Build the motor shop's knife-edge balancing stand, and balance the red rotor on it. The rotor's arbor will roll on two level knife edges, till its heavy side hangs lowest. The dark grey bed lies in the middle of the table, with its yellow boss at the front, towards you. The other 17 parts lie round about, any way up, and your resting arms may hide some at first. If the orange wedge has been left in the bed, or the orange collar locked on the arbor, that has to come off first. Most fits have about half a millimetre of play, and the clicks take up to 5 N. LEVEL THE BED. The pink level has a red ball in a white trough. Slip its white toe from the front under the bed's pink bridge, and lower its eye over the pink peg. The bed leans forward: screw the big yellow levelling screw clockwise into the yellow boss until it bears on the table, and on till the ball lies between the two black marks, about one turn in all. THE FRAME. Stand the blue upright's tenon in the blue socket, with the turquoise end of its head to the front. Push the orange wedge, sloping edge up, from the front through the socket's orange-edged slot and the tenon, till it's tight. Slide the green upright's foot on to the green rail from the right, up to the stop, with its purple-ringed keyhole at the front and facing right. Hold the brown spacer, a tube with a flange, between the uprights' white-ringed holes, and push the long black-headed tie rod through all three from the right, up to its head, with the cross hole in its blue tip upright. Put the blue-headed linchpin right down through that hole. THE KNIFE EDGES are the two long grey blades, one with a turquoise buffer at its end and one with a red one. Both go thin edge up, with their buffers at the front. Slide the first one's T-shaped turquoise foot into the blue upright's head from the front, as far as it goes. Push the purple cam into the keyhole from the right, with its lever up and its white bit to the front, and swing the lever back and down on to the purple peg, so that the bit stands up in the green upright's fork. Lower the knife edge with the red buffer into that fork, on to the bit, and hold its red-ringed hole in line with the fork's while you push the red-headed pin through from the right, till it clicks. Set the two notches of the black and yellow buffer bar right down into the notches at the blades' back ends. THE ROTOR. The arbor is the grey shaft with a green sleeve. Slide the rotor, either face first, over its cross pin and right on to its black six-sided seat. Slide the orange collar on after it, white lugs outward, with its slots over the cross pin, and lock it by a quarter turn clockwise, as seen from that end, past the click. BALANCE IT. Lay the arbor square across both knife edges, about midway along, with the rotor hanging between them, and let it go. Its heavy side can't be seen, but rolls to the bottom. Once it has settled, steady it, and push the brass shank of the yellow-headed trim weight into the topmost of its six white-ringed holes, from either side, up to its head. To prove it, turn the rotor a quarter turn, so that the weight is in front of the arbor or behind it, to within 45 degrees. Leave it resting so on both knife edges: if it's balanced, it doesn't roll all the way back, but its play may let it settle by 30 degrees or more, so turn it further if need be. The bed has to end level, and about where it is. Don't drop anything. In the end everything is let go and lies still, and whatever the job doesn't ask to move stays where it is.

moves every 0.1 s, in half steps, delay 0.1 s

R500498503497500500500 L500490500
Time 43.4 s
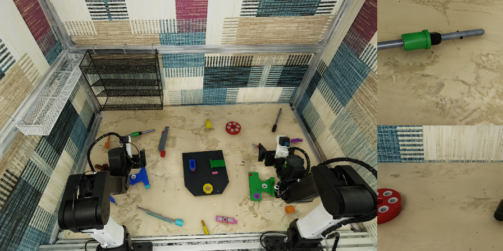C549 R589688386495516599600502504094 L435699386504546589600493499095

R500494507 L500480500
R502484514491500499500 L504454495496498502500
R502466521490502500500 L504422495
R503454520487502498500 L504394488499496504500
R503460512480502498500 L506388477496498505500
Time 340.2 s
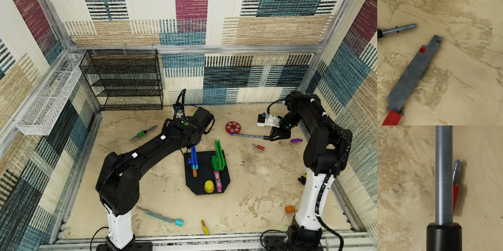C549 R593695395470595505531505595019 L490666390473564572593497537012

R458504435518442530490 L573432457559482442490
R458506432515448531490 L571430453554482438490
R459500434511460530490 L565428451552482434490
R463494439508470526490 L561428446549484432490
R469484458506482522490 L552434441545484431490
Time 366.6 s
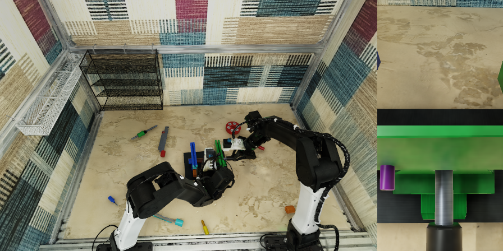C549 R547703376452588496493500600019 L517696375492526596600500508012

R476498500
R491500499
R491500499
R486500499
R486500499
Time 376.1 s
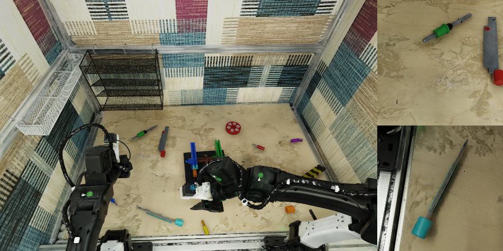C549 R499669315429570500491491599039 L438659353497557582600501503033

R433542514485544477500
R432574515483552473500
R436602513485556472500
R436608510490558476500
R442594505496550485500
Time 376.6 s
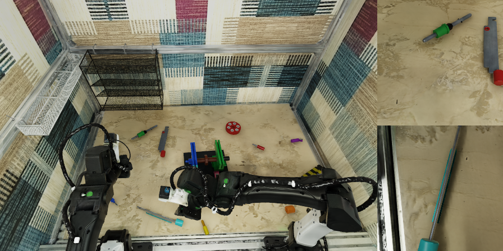C549 R487685314445583508514500599039 L438659353497557582600501503033

R445576505501542491500
R454542509503532500500
R459518512504522505500
R462504515504514508500
R462502515505508511500
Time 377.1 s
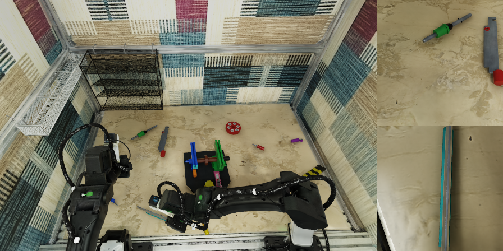C549 R480701313455588516532500595039 L438659353497557582600501503033

R462514515504504508500
R463524513504504505500
R467532515
R468532517503502502500
R471524516503502502500
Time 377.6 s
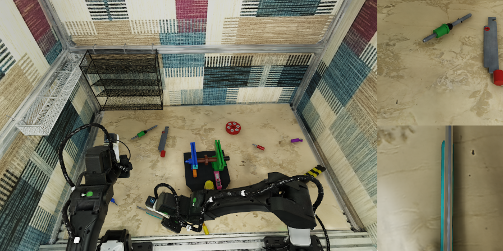C549 R476707314454587517534500594039 L438659353497557582600501503033

R473516517
R475508514
R478504514503502502500
R482500512
R483498513
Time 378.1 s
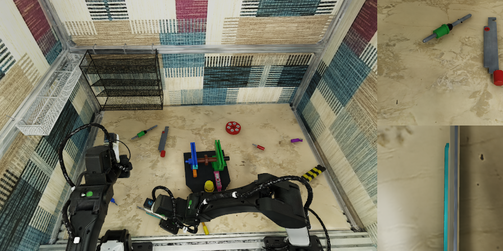C549 R474712315454587517534500594039 L438659353497557582600501503033

R489496512
R489496512
R489496512
R489496512
R493498510
R497500508
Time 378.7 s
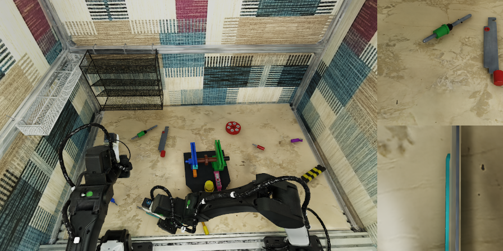C549 R472712315453587517534500594039 L438659353497557582600501503033

R500500507
R501500506
hold
hold
hold
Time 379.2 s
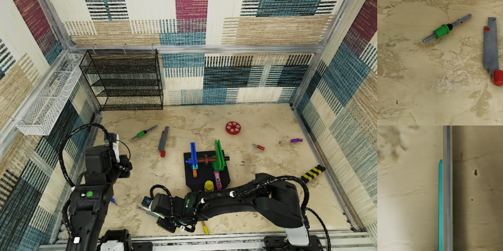C549 R472711316454587518535499594039 L438659353497557582600501503033

hold
R501500498500500500460
R501500498500500500460
R501500498500500500483
R501502498498500499495
R501502498498500499495
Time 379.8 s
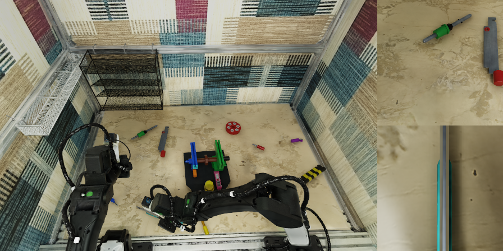C549 R472711316454587518535499594005 L438659353497557582600501503033

R502500497498500499495
R502500497
R501500498
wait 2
R501496498
R501492498
R503484500
R502474501
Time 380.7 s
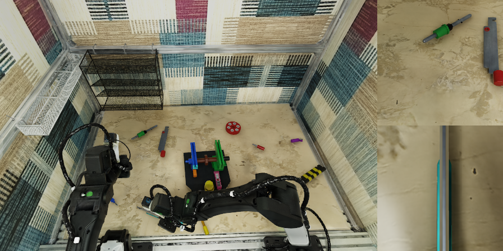C549 R472711316454587518535499594005 L438659353497557582600501503033

R506464505498508499495 L503500502500500497500
R511454508498514499495 L508500506502502494500
R519444514497524498495 L518502513502504487500
R525436520497534498495 L529502518504508481500
R533424529497544500495 L549510528505514469500
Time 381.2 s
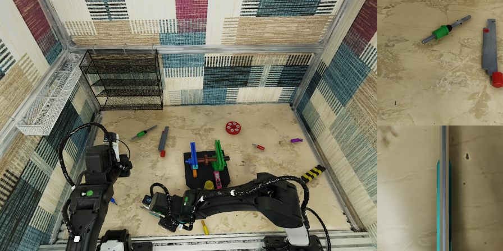C549 R475710316461590518540499592005 L438659354498557582600499503033

R540416534499550502495 L564518531504520461500
R548412537499554502495 L577528533501524454500
R551414539502558501495 L585540529497526449500
R555416537503558500495 L588542524493528448500
R560418536504558501495 L589540517493528448500
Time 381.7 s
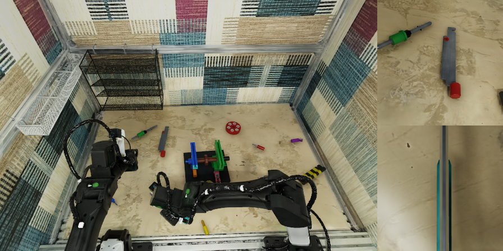C549 R481701321471592525564499577005 L448662361518554582597477495033

R564416534506556502495 L586534510492528450500
R566414535508556503495 L584536504491530451500
R563408536509556504495 L581538497488530452500
R560408536510554507495 L581540490485530452500
R561414534511554508495 L582538482482532453500
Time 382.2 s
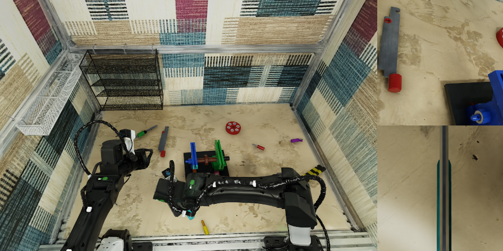C549 R490690325482593533585497553005 L461669364543550575585450485033

R564422534513554509495 L581534477481532454500
R559440535516554512495 L575534471480532456500
R553456536517552514496 L575534465477532456500
R550478533517546514496 L572534458476532458500
R554496531515540511496 L568534453473534459500
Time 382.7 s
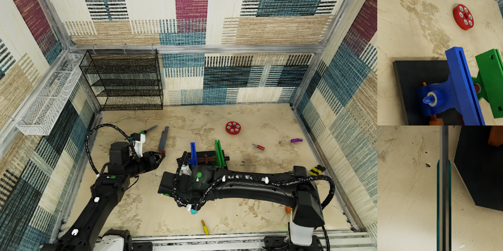C549 R498682330489590541596500526005 L473674362565544562567429480033

R553510526512532504496 L563534447472534460500
R545514523513524502496 L558534443471534462500
R531504522512516504496 L554534438471532465500
R522494521512512504496 L551530436472532467500
R512484524513508507496 L543528437474530471500
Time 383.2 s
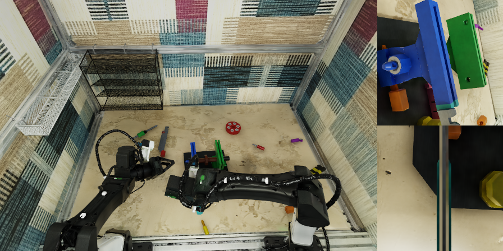C549 R505688332497590544599498512005 L482680357582537545548414484033

R514482522511506505496 L538526441474528474500
R515484523510506503496 L530526445475524480500
R516484522510504503496 L524528446477522484500
R516484522510504500496 L519526450481518486500
R518484520510504500496 L516528454483516490500
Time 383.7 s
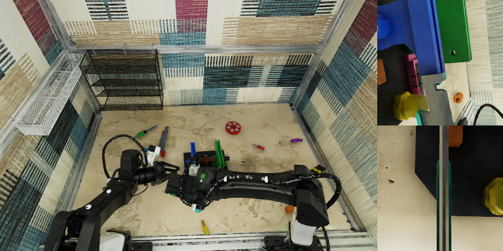C549 R505688334495589545600500510005 L487683351589531533536407489033

R519484518508504499496 L513524458484514491500
R519484518508502499496 L511520464487512493500
R520484517508502499496 L507520466486512495500
R519484514508502499496 L507520466488510496500
R521484512508502499496 L506520467488510496500
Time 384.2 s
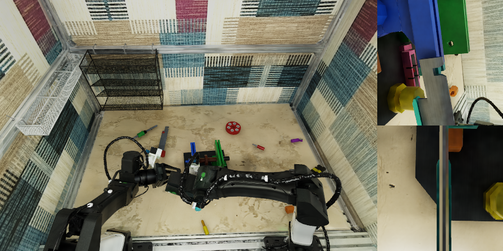C549 R505688335495589545600501509005 L488683350591529530533406490033

R519484511508504499496 L506520467488510496500
R519484511508504499496 L504518474490508497500
R516486512507504497496 L504512481491506499500
R516492509507504497496 L501508488494504498500
R514496508505504496496 L500508493
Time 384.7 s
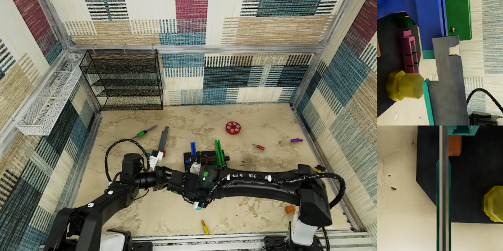C549 R505686335493588547599502510005 L489685346593528525531405492033

R513500507504502495496 L500506497
R513500507504502495496
R511500505504502495496
R511500505504502495496
R511500505
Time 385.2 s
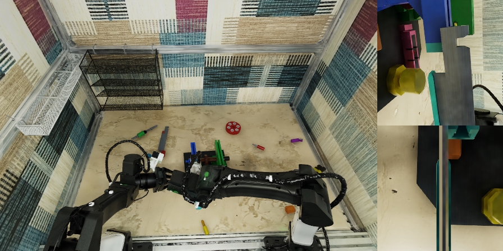C549 R505686336493588547599503510005 L489686345593529524531405494033

R509500504
R509500504
R510500503
R510500503
R509500501
R509500501
R507500500
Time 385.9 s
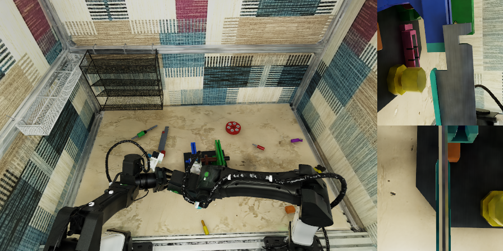C549 R505686336494587549600502510005 L489686345593529524531405494033

R507502500
R507502500
R506502499
R506502499
R506502499
R506502499
R506502499
R506502499
R506502499
R501500498
R498500499
R496496499
R491492499
R494488501
R487490498
R453494486492492519496
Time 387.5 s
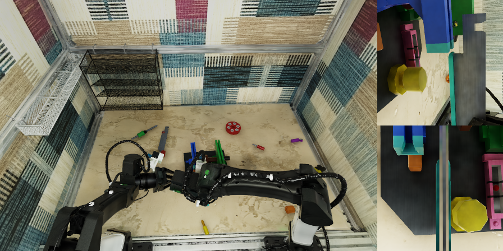C549 R514684338507585552599489504005 L489686345593529524531405494033

R435496480488488526496
R426498479488488531496
R424498479487486532496
R421498480488486533496
R421498480487486532496
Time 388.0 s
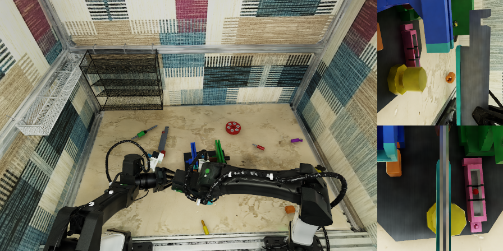C549 R517684339511584553599486502005 L489686345593529524531405494033

R419500479487486532496
R420502477487486532495
R422502478488486531495
R428502480486488529496
R437504482488490526496
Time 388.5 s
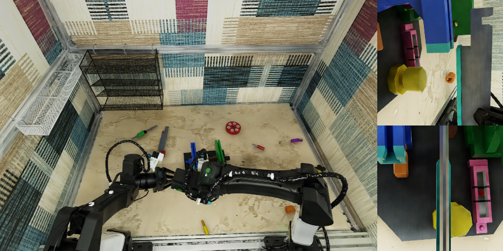C549 R515683339508585553599489504005 L489686345593529524531405494033

R448506483489492522496
R462508485491496516495
R475506490493498510495
R486504495495500506496
R493504500
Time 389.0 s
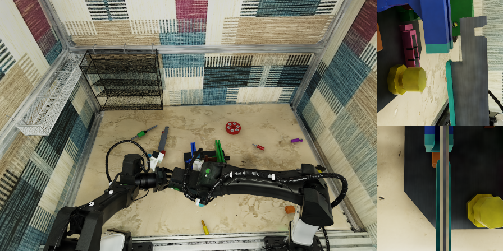C549 R508683337497587549600499508005 L489686345593529524531405494033

R499506502
R502504501
R503504502
R503504502
R503504502
R503504502
R503504502
R503504502
R503504502
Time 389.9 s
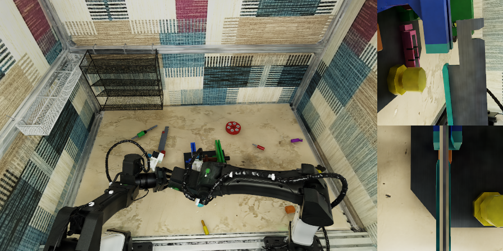C549 R507683337496588548600500508005 L489686345593529524531405494033

R503502502
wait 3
R504504501504500498495
R504508501505500496495
R506510505506502495495
R507514507507502493495
R507514510506500495495
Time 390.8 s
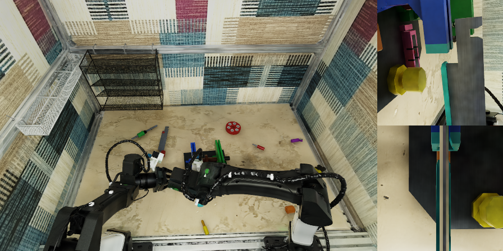C549 R507684337497587549600499507005 L489686345593529524531405494033

R506510512505500496495
R505506511
R504504508
R504504505
R504504505
R504504505
R504504505
R504506505
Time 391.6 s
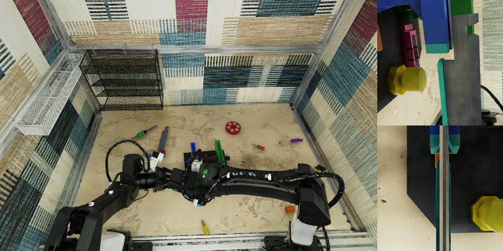C549 R507685338498587550600499507005 L489686345593529524531405494033

R503504502
hold
hold
hold
hold
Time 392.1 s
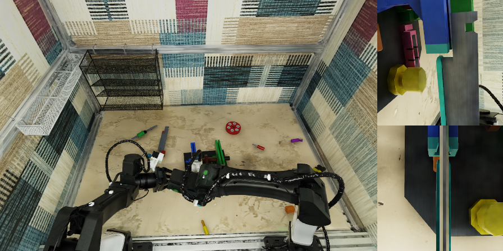C549 R508685338498586551600497508005 L489686345593529524531405494033

hold
R502500501
R500500503
R500498507
R499498514498500499495
R499498519
R496498519
R493496513
R492494511
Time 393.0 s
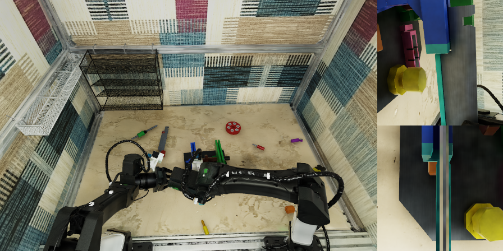C549 R508686340500586551600495508005 L489686346593529524531405494033

R492496511
R491496513
R491496513
R492496511
R492496511
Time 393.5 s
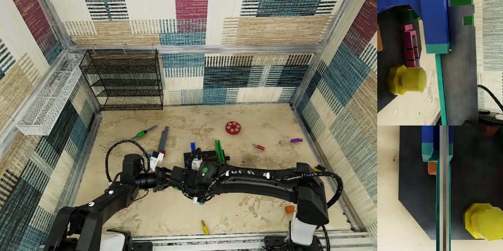C549 R508685340500587550599495509005 L489686346593529524531405494033

R492498511
R493498510
R493498510
R493498510
R493498510
R493498510
R493498510
R493498510
R493498510
R492498504
R494498498500502503495
R494498498
R494498491
